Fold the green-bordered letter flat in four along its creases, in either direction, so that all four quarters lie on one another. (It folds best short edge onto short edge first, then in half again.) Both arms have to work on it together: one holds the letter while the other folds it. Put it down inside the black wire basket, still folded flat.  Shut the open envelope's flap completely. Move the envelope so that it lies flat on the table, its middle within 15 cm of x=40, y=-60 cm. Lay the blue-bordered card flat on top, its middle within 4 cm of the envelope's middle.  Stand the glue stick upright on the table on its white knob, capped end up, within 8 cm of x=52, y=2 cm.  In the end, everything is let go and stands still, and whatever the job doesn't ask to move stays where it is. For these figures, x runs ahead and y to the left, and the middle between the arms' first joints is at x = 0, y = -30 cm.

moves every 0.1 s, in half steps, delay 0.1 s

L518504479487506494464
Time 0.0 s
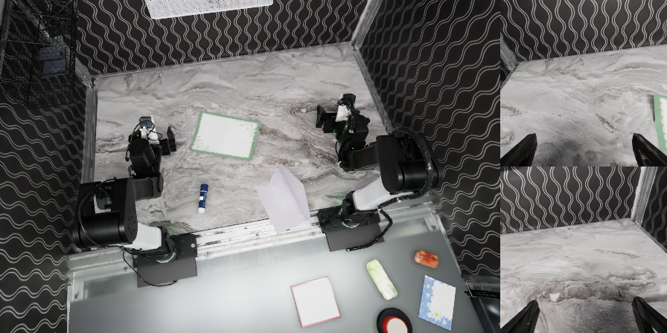C568 R573702386488527596599508510093 L419701362485531594599510512093

L535508456476512485464
L563512422458520476480
L584522398441526467500
L602548378421528465500
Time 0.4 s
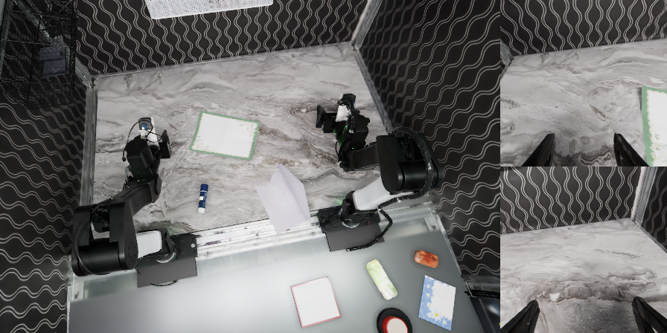C568 R573702386488527596599508510093 L425698354494541591600505505057

L606562367409528465500
L607562359402524470500
L603558348399520475500
L601548340397514485500
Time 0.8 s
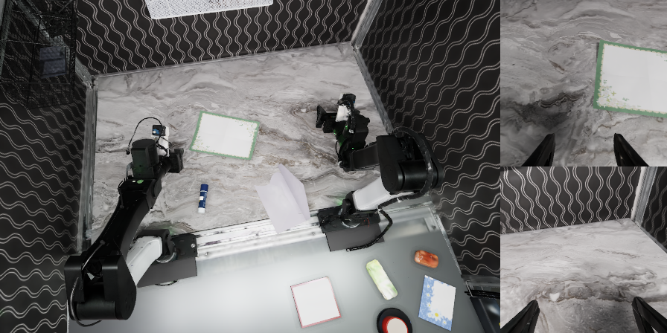C568 R573702386488527596599508510093 L442703338514573567599491490057

L596534335398510493500
L579530348408502501500
L556530364419496509500
L530526392437490513500
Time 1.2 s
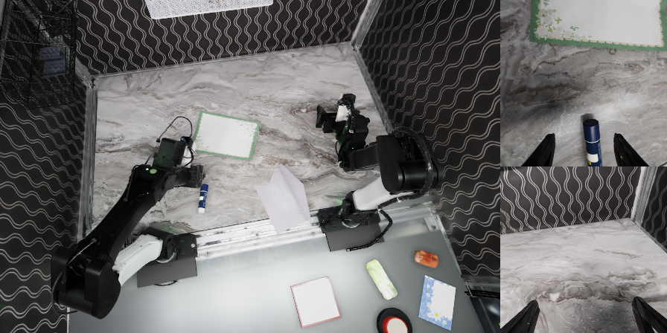C568 R573702386488527596599508510093 L459708317522593528597482485057

L517516418451488513500
L505502450470488511500
L497496471482490509500
L493492484489492506500
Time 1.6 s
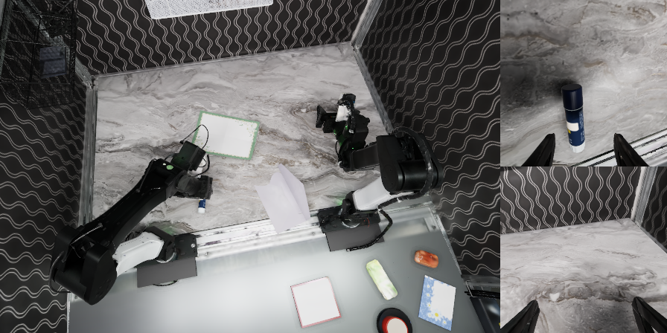C568 R573702386488527596599508510093 L462711308517598511598484490057

L492492488493494505500
L494492491493496505500
L494492491495496505500
L495492493495498503500
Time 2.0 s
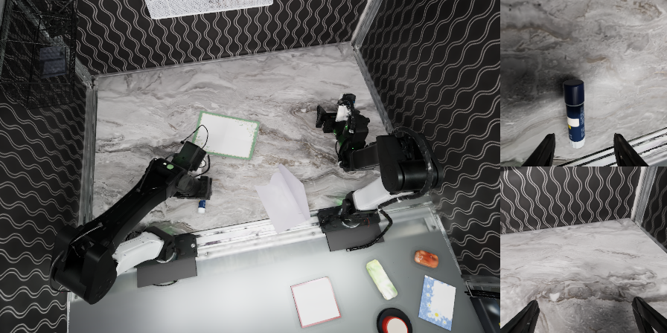C568 R573702386488527596599508510093 L462710308516598510599485492057

L497496493
L497500495
hold
hold
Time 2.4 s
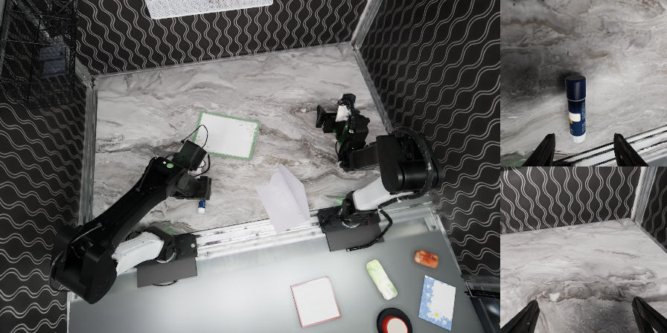C568 R573702386488527596599508510093 L461710307514599508599486493057

hold
hold
L500526502486500508500
L497554504473500515500
L497568504464500520500
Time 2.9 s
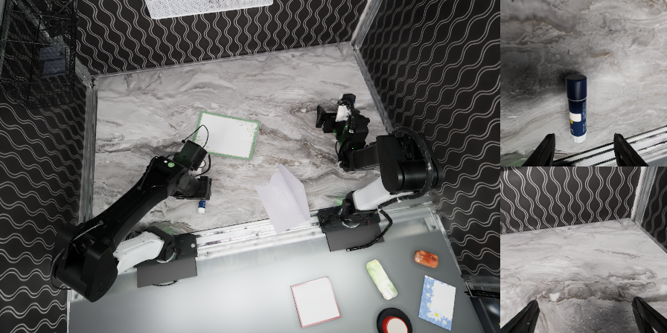C568 R573702386488527596599508510093 L461712307511599502599489494057

L497566504464500518500
L501542506477500512500
L502528509486500508500
L501522504489500504500
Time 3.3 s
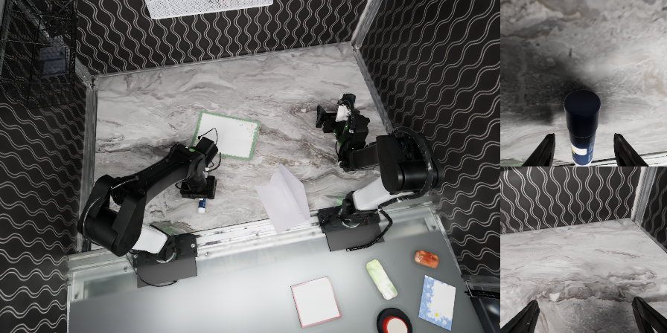C568 R573702386488527596599508510093 L461722307502599484600498495057

L498524500489500506500
L498516500491502504500
L498510498
hold
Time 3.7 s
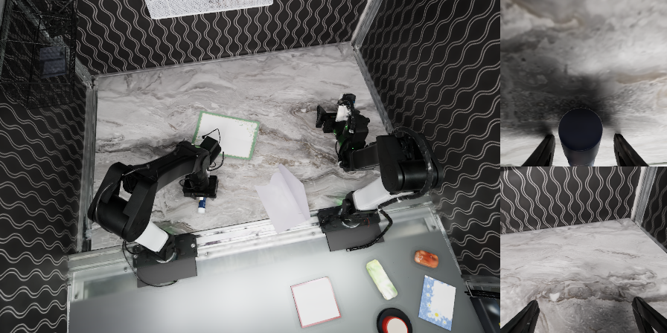C568 R573702386488527596599508510093 L461725307499598480600500495057

L496502497
L496502497498500500460
L496502497498500500460
L496502497498500500475
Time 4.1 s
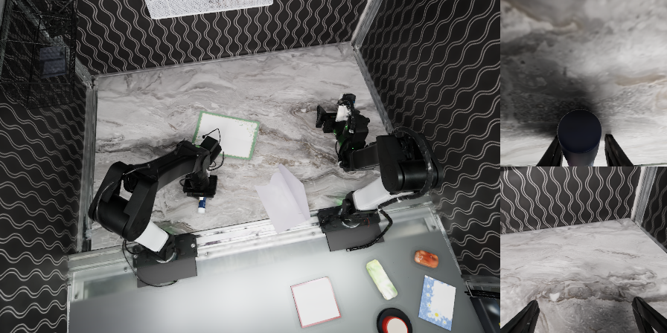C568 R573702386488527596599508510093 L461725308499598480600500495024

L497502495498500500491
L497502495498500500491
L499502496498500500491
L499502496
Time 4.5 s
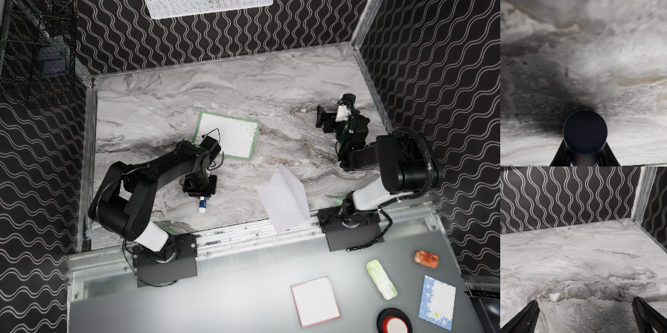C568 R573702386488527596599508510093 L461725308499598480600500495024

L499502496
L499502496
L499502496
L499502496
L499502496
L499500496
L499500496
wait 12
R490502476487492502468 L498474498
R478504451473484501468 L498448498
R461504414455470502482 L490410510506498503490
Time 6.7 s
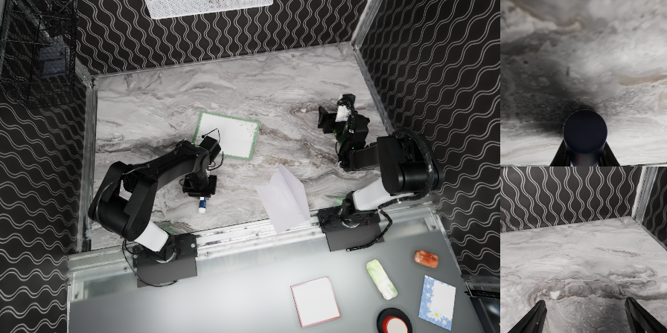C568 R572701384486530594599509512062 L460724306498597477600501495024

R448518383436462503500 L490376533516498503490
R440546363417456499500 L468366575540492514490
R438562352405454499500 L439376599556486525490
R434572337395454495500 L414402616566478537490
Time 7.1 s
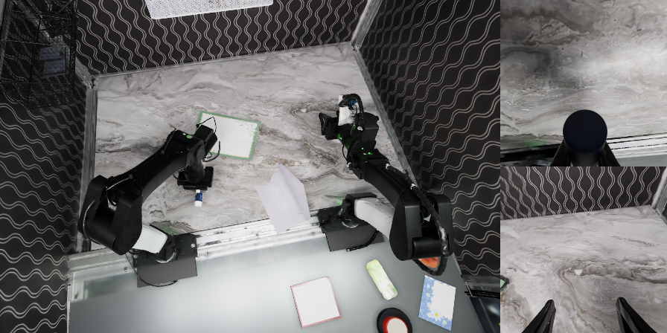C568 R565695370470548582595513527061 L458708314496599491600504498024

R439570324394454493500 L403418631574470542490
R440558318396456491500 L403438643581464543490
R446546317401460488500 L408448658590462543490
R450534316403464484500 L410454667594458542490
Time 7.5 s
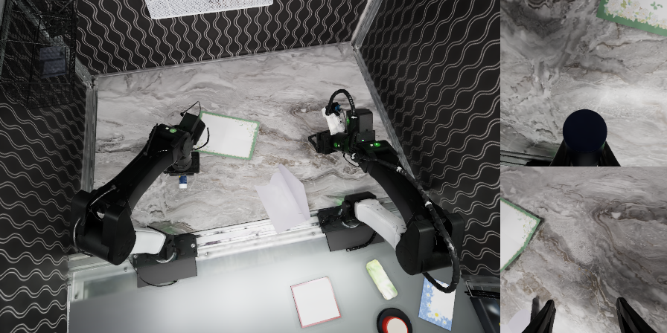C568 R554701349458579545588524540061 L443702328475595516596523514024

R456528319404468482500 L408460666596454540490
R467518335414476480500 L408460666596450540490
R476512355422484480500 L408460666596448540490
R486504386440492483500 L410458667596444540490
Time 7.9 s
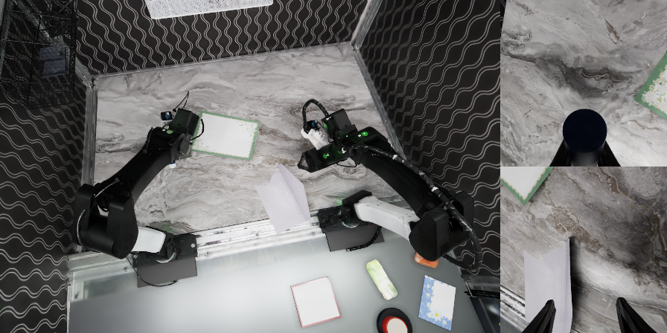C568 R545705327462592504583533546061 L430703346452579538585532541024

R494498411452496487500 L409456664601442539490
R501496439465502492500 L409460660601440539490
R503492460477502494500 L410460656603438539490
R505492470482502497500 L421454642599440535490
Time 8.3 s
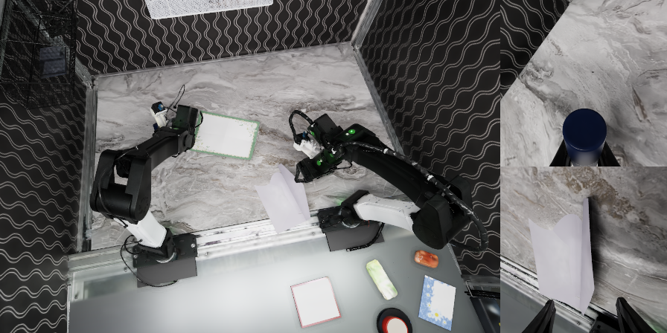C568 R544706319466593488584535542061 L417711364428555543566533568024

R504490476486502497500 L431444632598446530490
R506492479488502498500 L446432604587454524490
R506492479488502498500 L459442578572464517490
R505494483490500498500 L474444550555474512490
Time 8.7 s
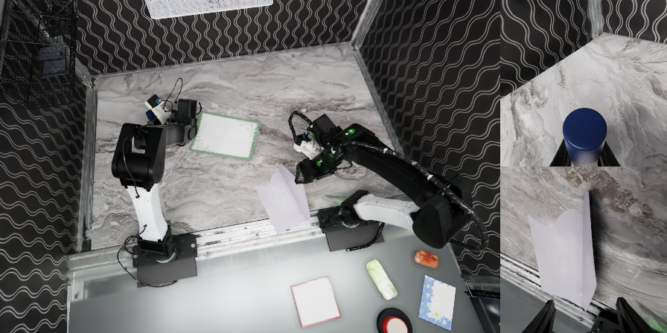C568 R544705317467593486584536540061 L409712379414532540547518587024

R503496486492500499500 L484446534543482508490
R501498492 L489446524536486505490
R501500496 L491448525532488504490
L492452523530490503490
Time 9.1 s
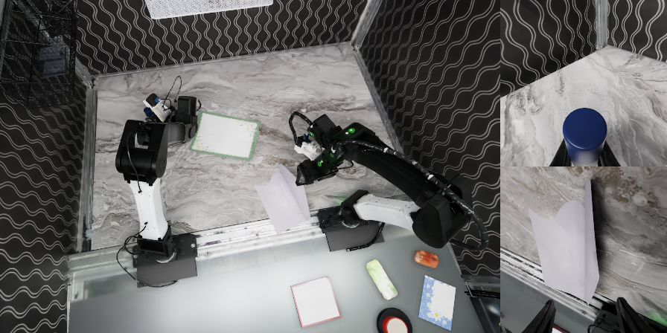C568 R545704315467593483584537539061 L408711381412527539544513589024

L492454523528490503490
L492462519524492502490
L496474511516494501490
L499488506508498499490
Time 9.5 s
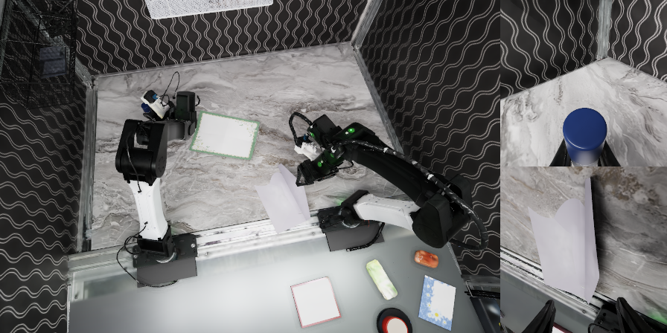C568 R545704315468593483584537539061 L407705383410522538540503592024

hold
hold
hold
hold
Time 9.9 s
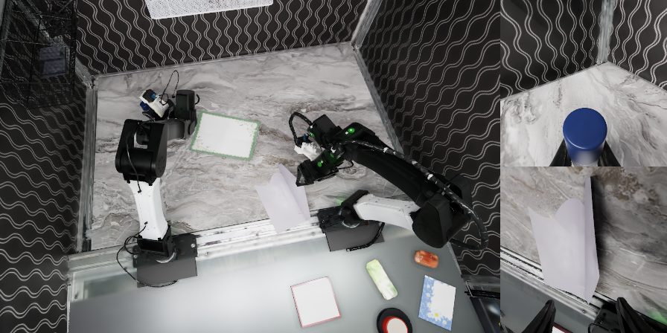C568 R544704316467593483584537539061 L406705384410521538539502592024

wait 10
L500526500
L500550500
L500558500
L500554498
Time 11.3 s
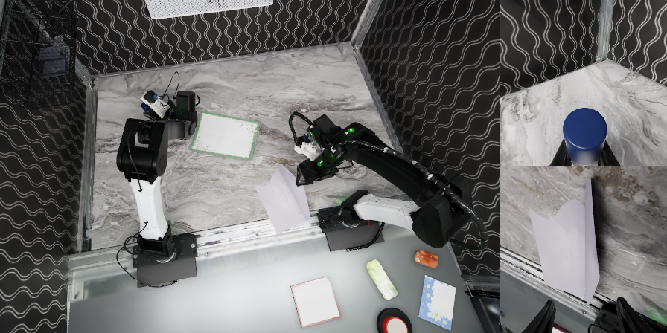C568 R544704316467593483584537539061 L407710384410522538540504592024

L500528498
L500514498
L501514496
L501514494
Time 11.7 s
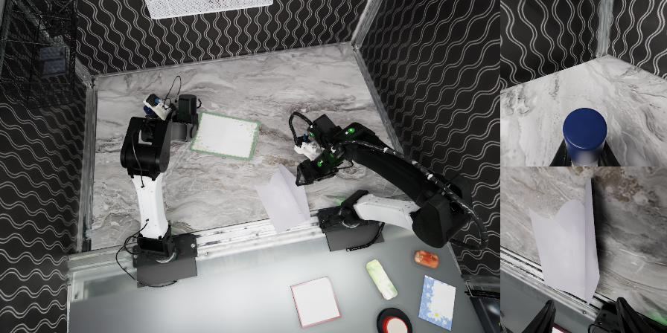C568 R544704316467593483584537539061 L407712384410521538540502592024

L499514494
L499514494
L499512492
L499512492
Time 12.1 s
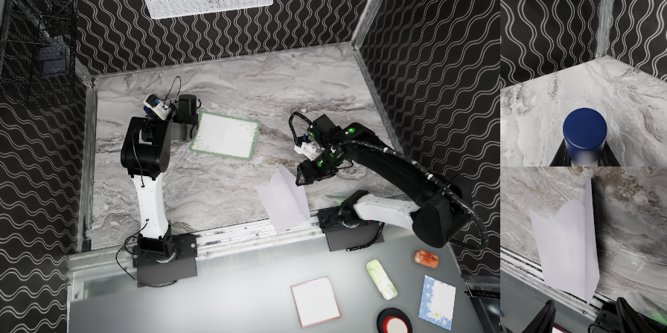C568 R544704316467593483584537539061 L407712384410521539540500592024

L499512494
L499512494494500501490
L499512494494500501490
L499512494494500501490
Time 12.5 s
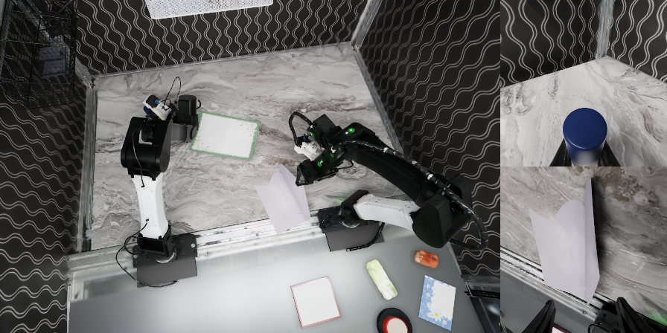C568 R544704316467593483584537539061 L407712384410520539540499592024

L499510494494500501490
L501510494494500501490
L499510494494500501490
R491526496 L499510494494500501539
R483550493500502500500 L501510494494500501539
R480566488 L500504500498500502526
R484570489 L504476513510500500500
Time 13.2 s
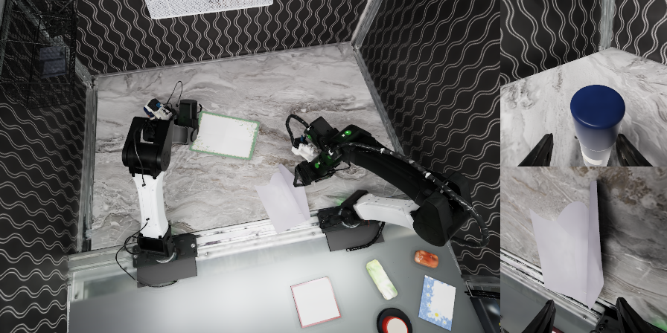C568 R542709314468593482584537540061 L406718381410523537540509591062

R480564496 L503462517516500499500
R480560500504506501500 L503464517516500499500
R486544501504504501460 L525442507508498487500
R493526503504504501460 L550424495503498474500
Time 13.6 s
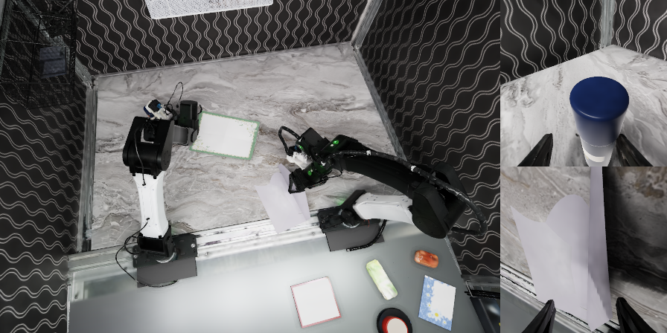C568 R539718312468593482584537539043 L406718381410524537539507592062

R499514506504504501460 L570404482495498462500
R504512501502502500479 L583402467488500453500
R507510495500502498491 L579422447475498449500
R509506494 L570442431463498446500
